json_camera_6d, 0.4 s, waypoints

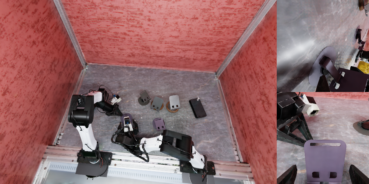R -75 200 953, -19 -60 78, 98 -16 12, 77. L -122 156 1006, 73 50 46, 64 -28 -72, 0. Camera 961, 1 -54 -84
{"right": {"position": [-0.075, 0.200, 0.953], "rotation": [-0.053, -0.785, -0.617, 0.980, -0.160, 0.119], "gripper": 0.077}, "left": {"position": [-0.122, 0.156, 1.006], "rotation": [0.229, -0.820, 0.525, 0.639, -0.280, -0.716], "gripper": 0.000}}

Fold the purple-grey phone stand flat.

{"right": {"position": [-0.077, 0.202, 0.968], "rotation": [-0.069, -0.785, -0.616, 0.980, -0.169, 0.105], "gripper": 0.077}, "left": {"position": [-0.123, 0.172, 1.021], "rotation": [0.228, -0.810, 0.540, 0.628, -0.302, -0.717], "gripper": 0.000}}
